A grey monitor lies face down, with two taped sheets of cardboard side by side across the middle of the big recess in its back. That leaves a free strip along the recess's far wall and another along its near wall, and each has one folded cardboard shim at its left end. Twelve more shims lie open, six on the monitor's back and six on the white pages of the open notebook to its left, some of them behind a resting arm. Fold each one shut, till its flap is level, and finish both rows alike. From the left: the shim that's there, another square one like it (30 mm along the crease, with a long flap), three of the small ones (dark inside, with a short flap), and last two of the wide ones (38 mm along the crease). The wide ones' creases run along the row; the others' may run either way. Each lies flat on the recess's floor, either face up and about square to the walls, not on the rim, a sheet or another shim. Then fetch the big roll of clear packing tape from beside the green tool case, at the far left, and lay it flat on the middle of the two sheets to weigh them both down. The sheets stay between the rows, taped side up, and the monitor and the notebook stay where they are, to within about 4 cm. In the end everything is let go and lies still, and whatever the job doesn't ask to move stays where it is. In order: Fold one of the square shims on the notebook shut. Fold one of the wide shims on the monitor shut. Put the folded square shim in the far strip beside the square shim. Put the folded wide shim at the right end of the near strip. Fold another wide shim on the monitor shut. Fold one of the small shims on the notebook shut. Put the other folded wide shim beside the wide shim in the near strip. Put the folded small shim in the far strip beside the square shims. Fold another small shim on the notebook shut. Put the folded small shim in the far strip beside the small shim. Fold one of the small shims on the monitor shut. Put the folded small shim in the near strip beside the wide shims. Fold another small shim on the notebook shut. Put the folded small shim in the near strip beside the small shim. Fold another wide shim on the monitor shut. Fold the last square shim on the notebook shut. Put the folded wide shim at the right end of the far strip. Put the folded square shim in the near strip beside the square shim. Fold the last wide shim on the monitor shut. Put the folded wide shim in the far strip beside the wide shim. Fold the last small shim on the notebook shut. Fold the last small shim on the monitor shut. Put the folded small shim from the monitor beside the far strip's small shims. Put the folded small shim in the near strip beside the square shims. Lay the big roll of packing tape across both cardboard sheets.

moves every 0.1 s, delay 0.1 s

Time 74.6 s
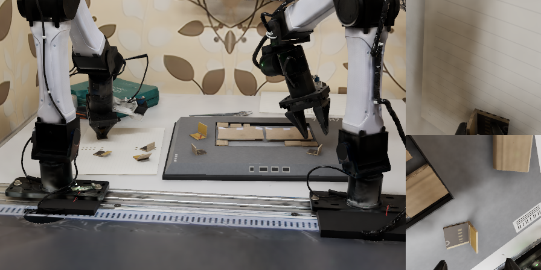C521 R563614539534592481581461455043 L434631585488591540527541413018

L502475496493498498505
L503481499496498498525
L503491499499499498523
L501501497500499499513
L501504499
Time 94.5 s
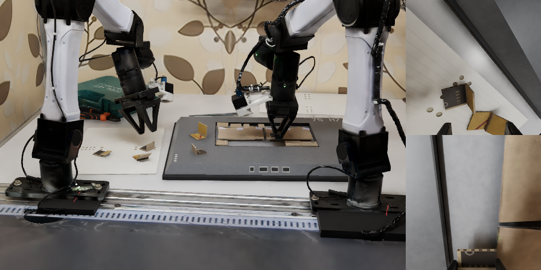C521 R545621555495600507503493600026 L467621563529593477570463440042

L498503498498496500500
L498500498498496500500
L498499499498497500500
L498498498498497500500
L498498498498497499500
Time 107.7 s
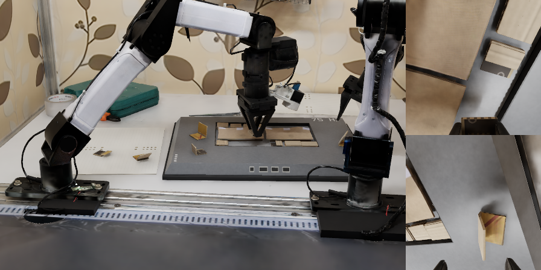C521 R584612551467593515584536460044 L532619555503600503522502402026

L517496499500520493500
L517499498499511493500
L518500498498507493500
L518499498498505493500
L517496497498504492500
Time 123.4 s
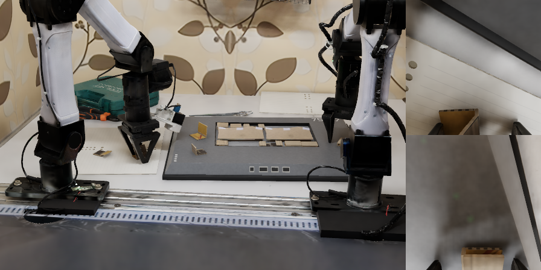C521 R582624552500600499592500460052 L463632548502600497548496412053

R501502497 L499502503
R501502497 L499502503
R501503497 L499502503
R501503496 L500502502
R501502497 L499494504495499497492
R501502497 L499486505488498493492
R501503496 L499479507483498489495
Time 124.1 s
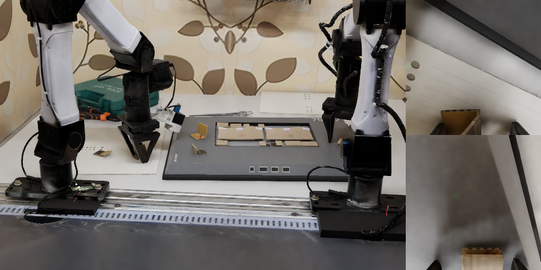C521 R582624552500600499591500460052 L463632549502600496549496413049

R501503496 L501473504480499486500
R501502497 L503470497477501485500
R501503497 L504468492475501484500
R501503497 L505484489481502487500
R501502497 L505498487487503490500
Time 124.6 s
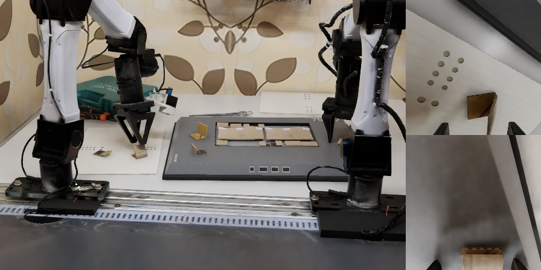C521 R582624552500600499591500459052 L462625556514596477553473419046

R501502497 L506508486492503493500
R501503496 L505510490495502494500
R501503497 L505509494497501495500
R501502497 L506506498499501495500
R501502496 L506506498499501495500
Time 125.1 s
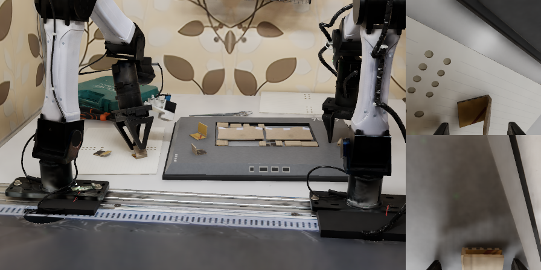C521 R582624552500600499591500459053 L462628553517594470551466421046

R501502497 L505506497498501495500
R501503497 L505507496498501495500
R501503496 L505504496498501496500
R501503497 L504503496497501496500
R501502497 L504504495497501496500
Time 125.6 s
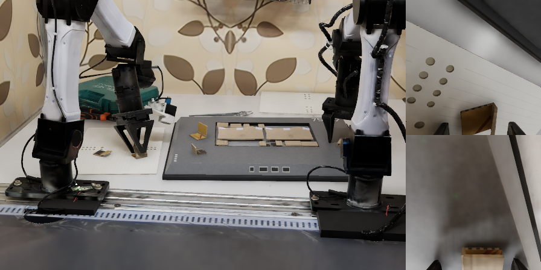C521 R582624552500600499591500459053 L462630553517594470550466421046

R501502496 L504504495497501496500
R501502497 L504504495497501496500
R501503496 L504504495497501496500
R501503497 L504504495497501496500
R501502497 L504504495497501496500
R501502497 L504504495497501496500
R501503496 L504504495497501496500
R501503497 L504504495497501496500
R501503497 L503505496497501496500
R501503496 L501507498496501496500
R501503496 L500508500496501496485
R501502496 L498509503496501497485
R501502496 L499508500497501497474
R501503496 L501506497497502498482
R501503497 L502504496497502498489
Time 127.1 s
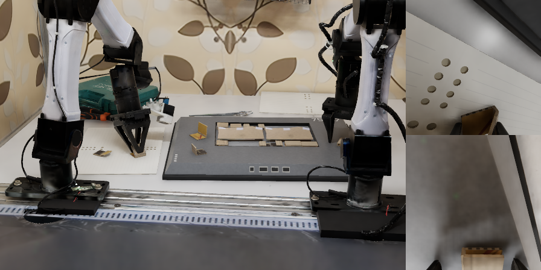C521 R582624552500600499591500459053 L461631555519593470551464421021

R501503497 L502502494497502498500
R501502497 L501488496497502498510
R501502496 L500473497497502498511
R501502497 L500475498503502502507
R501503497 L500479500510502506500
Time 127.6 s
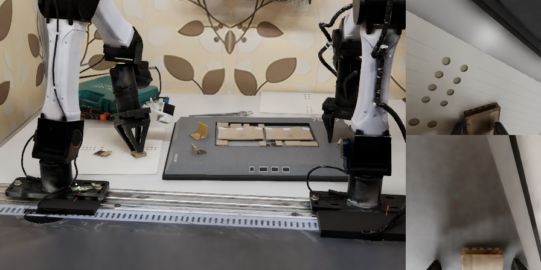C521 R582624552500600499591500459053 L461630556519593469550464421025

R501503496 L502486496516501510529
R501502497 L504491493518500512529
R501502497 L505495495520499513517
R501503496 L504496499521498512500
R501503496 L503501504517497508500
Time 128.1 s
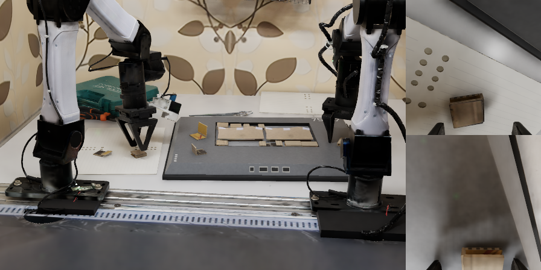C521 R582624552500600499591500459053 L463627552505599486550486415054

R501503497 L501505507512496504500
R501502496 L501507509507496501500
R501503497 L500503508505497499500
R501503496 L502503505503499499500
R501503496 L501505502
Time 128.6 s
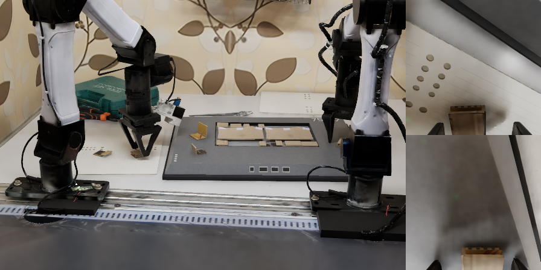C521 R582624552500600499591500459053 L463630553500600498552498415054

R501503497 L501506500
R501502497 L501508499
R501502497 L502508498
R501502496 L502505499
R501503497 L502502500
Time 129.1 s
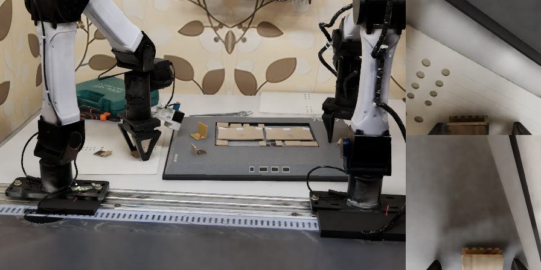C521 R582624552500600499591500459053 L463633552500600499553499415054

R501503497
R501503496
R501502496
R501502496
R501502497
R501502497
R501503496
R501500496499500499471 L501500499499500499472
R501498497499500499471 L501498500499500499472
R500497497499500500484 L501498499499500499483
R500494498 L501498499
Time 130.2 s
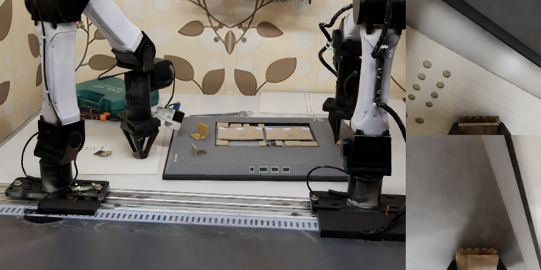C521 R582624552501600499591499459026 L463633553500600499553499415028

R499489498 L502492499
R499484498 L502487499
R493478508500491501500 L505473500500504499500
R487472520502483502500 L509460501500507498500
R480473533505476503500 L519452503501510497500
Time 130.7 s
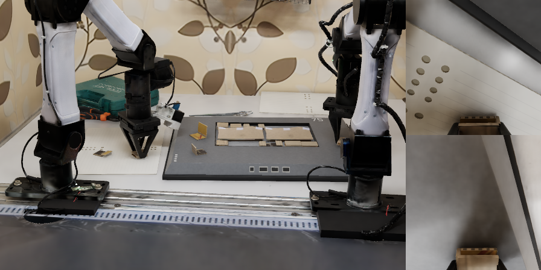C521 R582622552501600497592498461026 L463631553499600498552499415028

R474480535505471503500 L526452500501512496500
R472487533503469503500 L530460496500513498500
R471489534503468503500 L532466494499512498500
R471489537504468503500 L536472495498512498500
R470489537505468504500 L538478496498512499500
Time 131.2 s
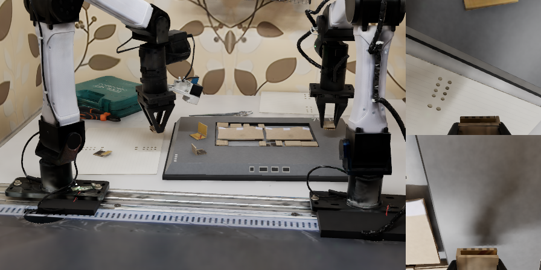C521 R575618565501600502600499492026 L475616555503600503540502408028

R470490537505468504500 L540484496497511499500
R469490536505468504500 L540485496498511498500
R469492537505468504500 L542487497498511498500
R468493536505467504500 L543488497498511497500
R476493525505455502500 L544490497499511497500
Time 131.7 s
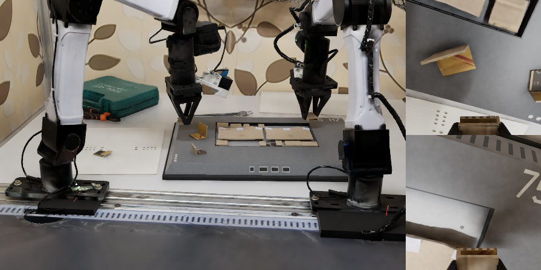C521 R566618580500600507596499527026 L492611555504600503527502404028

R483492513505442500500 L544492497499512497500
R489491504505432499500 L544495497499512498500
R490491504505427498500 L544497498499512498500
R490491504505424498500 L543501498499512498500
R490490504505427498500 L539502498499512498500
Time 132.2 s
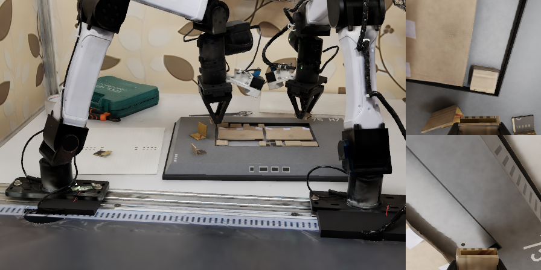C521 R564618583499600508558494581026 L510612555507600504514503401028

R491490504504442500500 L528501497499510498500
R492496503502462501500 L522504497499509498500
R493500502500477501500 L518506497499508498500
R494503501498487501500 L519507498499508498500
R495504501498492501500 L518507498499508497500
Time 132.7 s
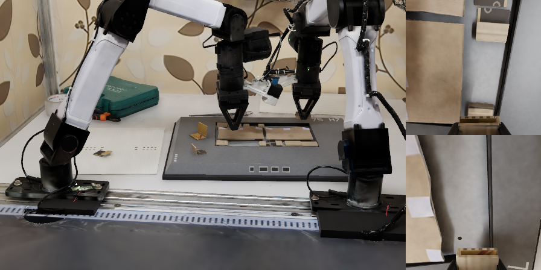C521 R565619584499600508509493599026 L519616555506600503504503400028

R495502501498494501500 L516502499499506496500
R495497502500495502500 L512500499499505497500
R494495502500496502500 L510501499499504498500
R494494503501497502500 L508503498498503499500
R494494503500497502500 L506504497498503499500
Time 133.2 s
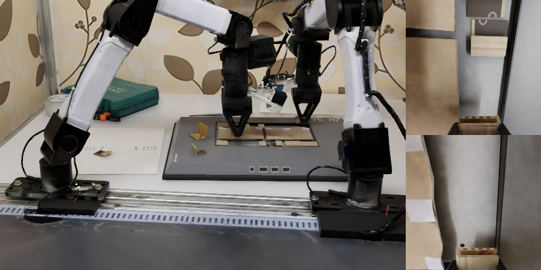C521 R565621583499600505506495600026 L521619555505600503501503400028

R494494503500497502500 L506504497498503500500
R494494503501497502500 L506501497498503499500
R495494501500497502500 L506500497498503499500
R495496499 L506498498499502498500
R496496500 L506496498499502498500
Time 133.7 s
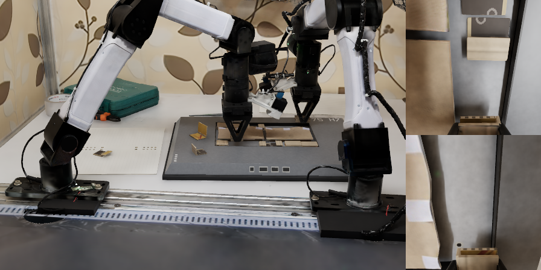C521 R564621584499600506504494600026 L520622554503600502500502400028

R497498499 L506495498499502498500
R498499499 L506495498499502498500
L506496498499502498500
L504498498
L502500498
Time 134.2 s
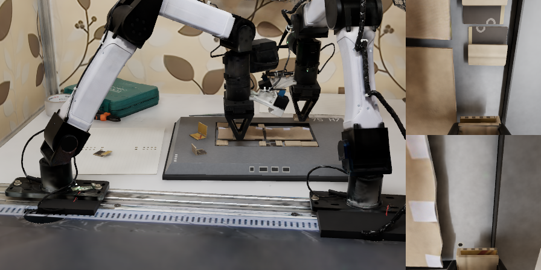C521 R564620584497600505503495600026 L522621555505600502499502400028

hold
hold
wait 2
R501505499499501499500 L498503500499501501500
R502510497497501499500 L497507500499502503500
R502510497497501499500 L497508500499502503500
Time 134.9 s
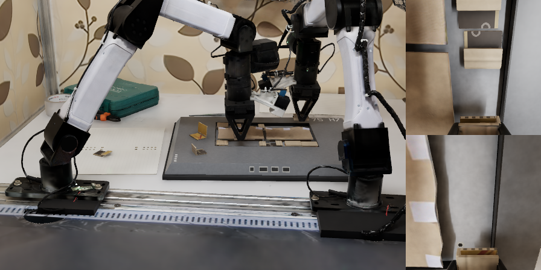C521 R563620584497600505503495600026 L522621554505600501498501400028

R502512497497501499500 L496509500499501503500
R502511497497501499500 L496508499499500503500
R502510497497501499500 L496507499
R502511497497501498500 L496508499
R502512497497501498500 L496509499499500503500
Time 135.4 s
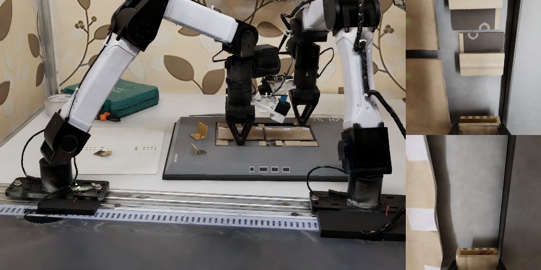C521 R563623583498600501503499600026 L522624554503600499496500400028

R502509498 L496508499
R504507498499501497500 L494508499499500503500
R506504499500501496500 L493504500500500504500
R506504499500501496500 L493502500500500503500
R506504499500501496500 L494502500
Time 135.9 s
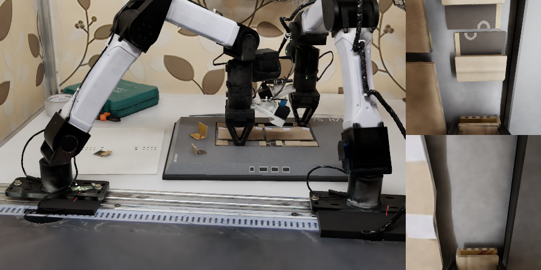C521 R564625583498600499503501600026 L522626554501600498496498400028

R505503499500501497500 L494501500
R505504499500501497500 L494501500
R505503499 L494501501
R505504499 L494501501
R504503499 L495501500
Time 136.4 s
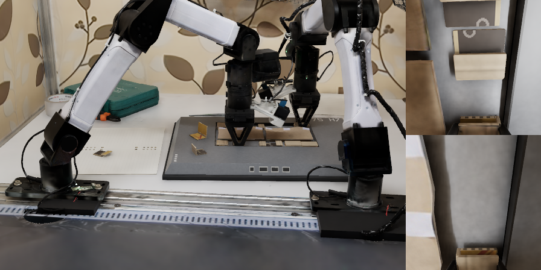C521 R564625583499600500503500600026 L521626554501600498496498400028

R503503498 L496501500
R502503498 L497501500
R501503498 L498501500
R501502498
R501502498
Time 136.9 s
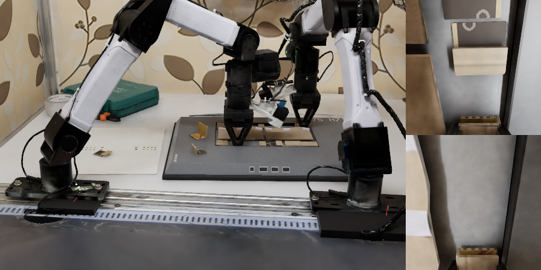C521 R565625583501600500503500600026 L521626554499600499496499400028

R501501498
hold
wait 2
L500501500500500500504
hold
L500494500501500499500
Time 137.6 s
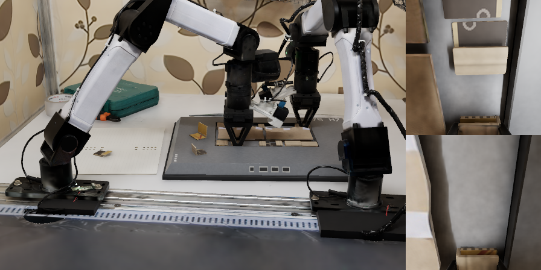C521 R565626583501600500503500600026 L521626554499600499496499400029

L501488499501500497500
L503473501503499494500
L505458502505499490500
L506459502505499490500
R500500499499500500504 L496456502504495491500
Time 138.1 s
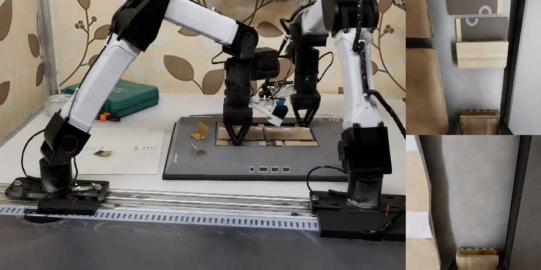C521 R565626583501600500503500600026 L520624554500600501496501400031

R500499500 L485459501502490493500
R500493501501500500500 L472466499500486496520
R499486504504500501500 L465469500499483496520
R498473508509500502500 L461473502499481495511
R497459511513500503500 L461477502499481495500
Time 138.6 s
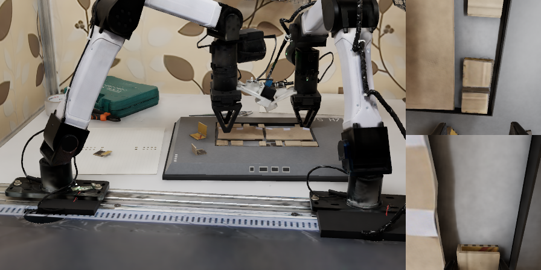C521 R565626582502600498503502600029 L512614554503600502507501400050

R491448509514504502500 L462480501499481495500
R485443505513509500500 L464482501500481494500
R474450500511514499520 L464484501500481494500
R465457498510516499520 L465485502501481494500
R462464494510518499511 L467486503502482494500
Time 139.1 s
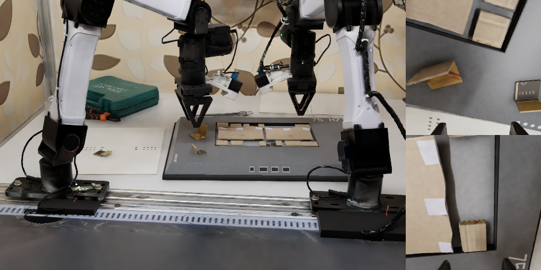C521 R561614582504600507510493599044 L493612553501600498529498404050

R462467494511520500500 L467487503502482494500
R461469495512521500500 L467489503502482494500
R460469497513521501500 L466490504502482494500
R459471498514521501500 L466492504502482494500
R459474497514522502500 L466494504502482495500
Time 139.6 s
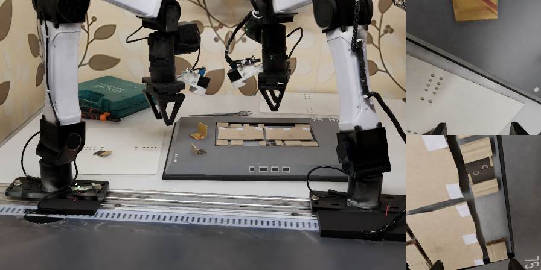C521 R544609576510599511528487595049 L476611553501600497549496413050

R459477496514522502500 L467496504502483495500
R459480497513522502500 L467497504503483495500
R458484497513522502500 L466499504503483496500
R458490497512522502500 L466499504503483496500
R459495496511521502500 L467502505503484496500
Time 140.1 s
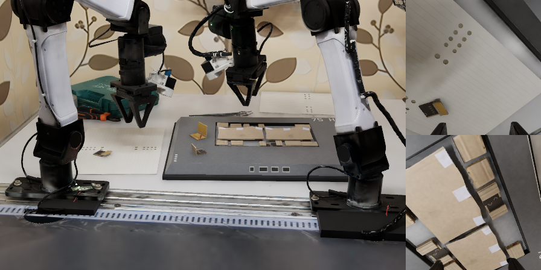C521 R527604572515597519547476585049 L459613553502600494567495426050

R459496495511521502500 L467504505504484496500
R458496496512521503500 L469509506504485497500
R458496496512521503500 L471512507504486497500
R471495500510516503500 L483507508505491497500
R474497500510515503500 L489510509506492497500
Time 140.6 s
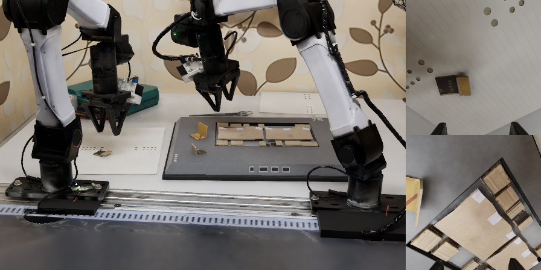C521 R511606567520595524563469571049 L444618552502600492582493444050

R478498500509514503500 L494512510506493497500
R475498501510513503500 L493515510506491498500
R478498502508510503500 L496509511506492498500
R482499502508508503500 L500504512506495498500
R486500504508508503500 L501499511505497498500
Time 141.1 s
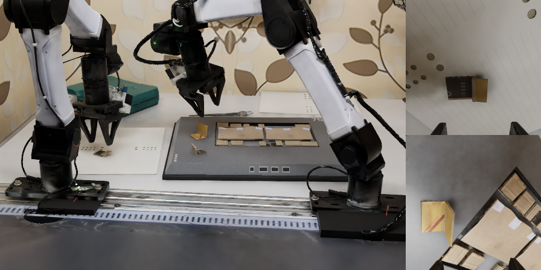C521 R503608565524593526571465560049 L441624552503600493586493450050

R487500505508507503500 L501498510504497498500
R486501504507506503500 L501498508504497498500
R485501505507505504500 L501498508504498498500
R485499505507504504500 L502498506503498499500
R484499506507504504500 L501498504
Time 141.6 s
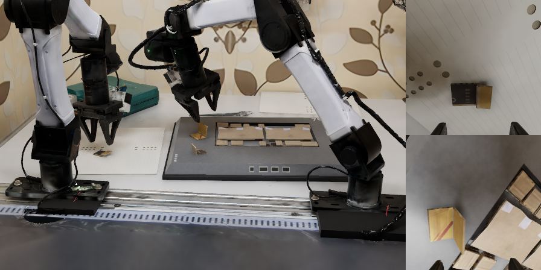C521 R501611564527593527575462554049 L441624554504600495587494452050

R484499506507503504500 L501498502
R486497507507502504500 L501498502
R489495507506502504500 L501498502
R490494508506501504500 L501498501
R490494508506501504500 L500498501
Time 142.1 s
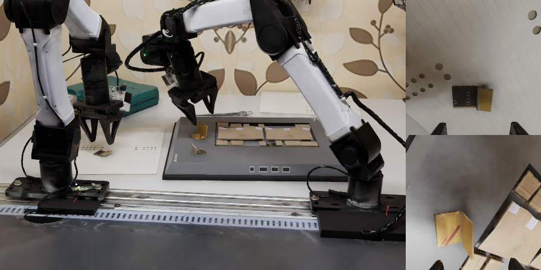C521 R500612563528592527577462551049 L441624554505600496588494453050

R490494508506500504500 L500498501
R490494507505500504500 L500498501
R493495505503500503500 L500498501
R496496503
hold
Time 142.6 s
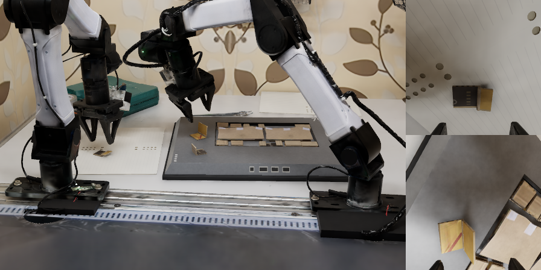C521 R498611565525592532578462549049 L441624555505600496588494453050

hold
hold
R500516499500500500500
R499531498501499501500
R500534497
R500528498
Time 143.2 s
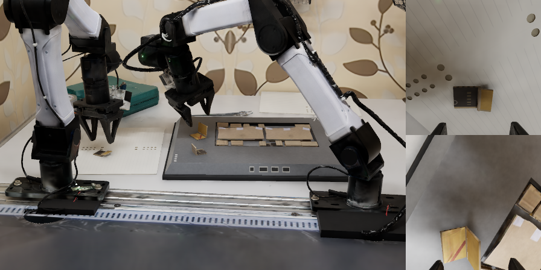C521 R498616565526591532578461549049 L441624555505600497588494453050

R496517501502500503500
R498517501
R501518499500500500500
R503515498
R504515498
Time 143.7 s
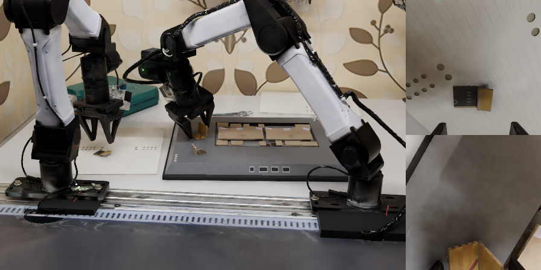C521 R497622565525591534578461548049 L441624555505600496588494453050

R504515497
R504515497
R501517495
R499519493497500499500
R497519492497500499480
R494519490496500499480
R497515491496500499473
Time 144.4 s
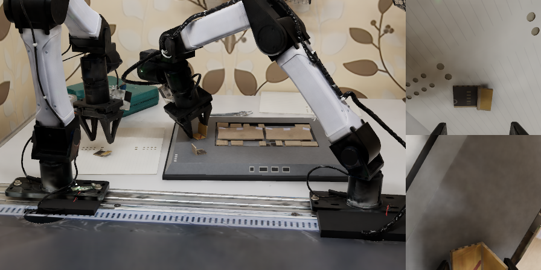C521 R496622565525590535578460548035 L441624555505600496588494453050

R500511492495501499483
R501507493495501499491
R501502494496501500500
R500488493496500500512
R499473493496500500512
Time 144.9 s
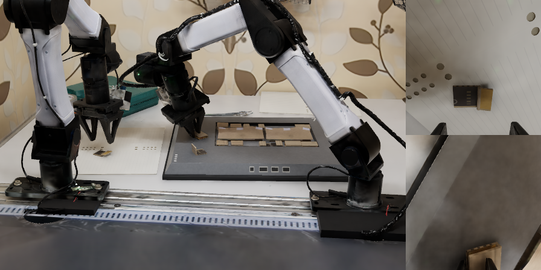C521 R495623564525590535578459548016 L441624555505600496588494453050

R499477491491500504506
R500487488486501507500
R507500487481501508528
R509500491479501510528
R510497496480501512515
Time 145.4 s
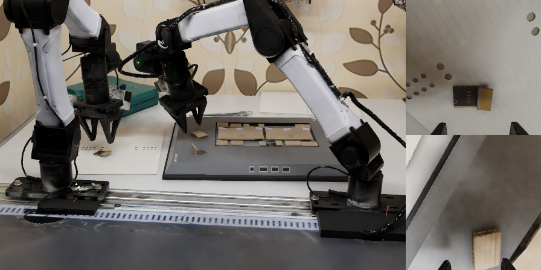C521 R494619563520594527581469550045 L441624555505600496588494453050

R509495497480500513500
R506493495480498514500
R504492493480498515500
R501495492485497512500
R498498492490497509500
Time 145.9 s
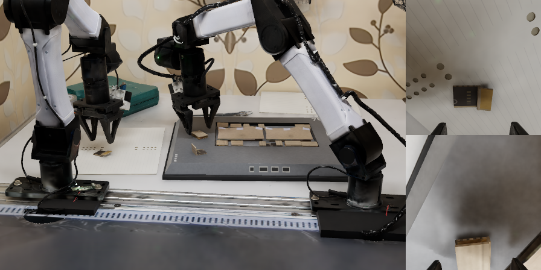C521 R498621565509599506586489550052 L441624555505600496588494453050

R497501492494496507500
R497501491495497505500
R499502493496497504500
R498501495497498504500
R499503495497498503500
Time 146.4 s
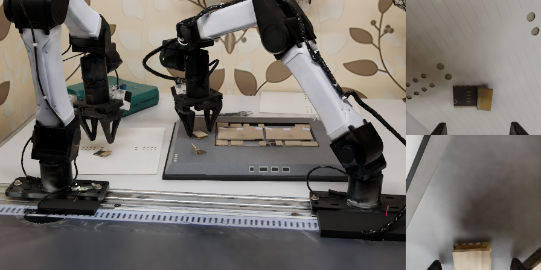C521 R498623565505600502586495551052 L441624555505600496588494453050

R501505495497498503500
R501506495497498503500
R502505495497498502500
R502503494496498502500
R502503494496498502500
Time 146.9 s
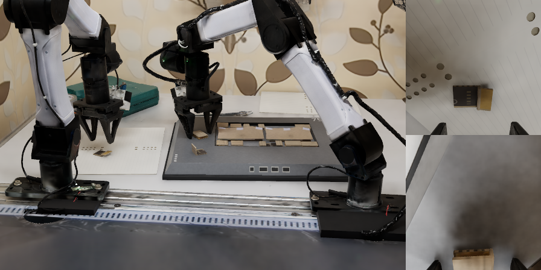C521 R498624565504600503586495551052 L441624555505600496588494453050

R502503494496498502500
R501503494496498502500
R501503494496498502500
R501503493496498502500
R501503494497498502500
R501503494497498501500
R502502495
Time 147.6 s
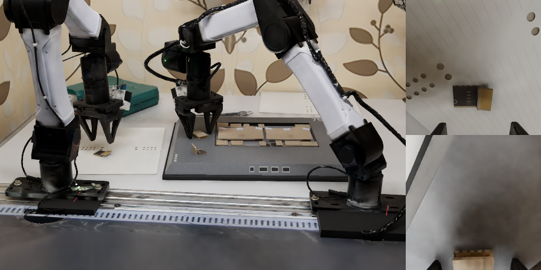C521 R498624565502600502586497552052 L441624555505600496588494453050

R502502495497499500500
R502502494
R502501495498499500471 L503507500502502503485
R502499495498499500471 L505513500503503506485
R503499496499499499485 L504518500503502505491
